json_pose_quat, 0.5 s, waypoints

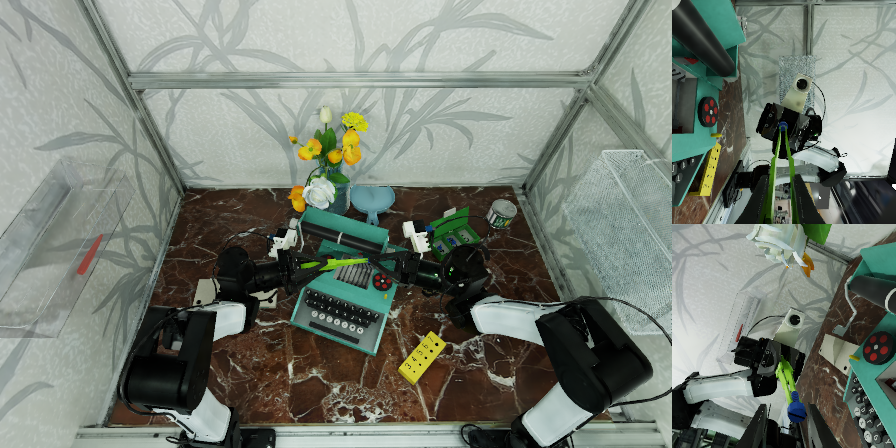R 329 -8 210, 28 96 2, 36 -9 -93, 30. L 324 109 202, 23 -97 2, 0 2 100, 18. Camera -79 74 873, 61 0 -79, 0 -100 0
{"right": {"position": [0.329, -0.008, 0.210], "rotation": [0.675, -0.698, -0.033, -0.235], "gripper": 0.030}, "left": {"position": [0.324, 0.109, 0.202], "rotation": [0.709, 0.696, 0.083, 0.079], "gripper": 0.018}}

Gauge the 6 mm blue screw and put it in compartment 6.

{"right": {"position": [0.334, -0.006, 0.205], "rotation": [0.673, -0.701, -0.025, -0.236], "gripper": 0.031}, "left": {"gripper": 0.015}}
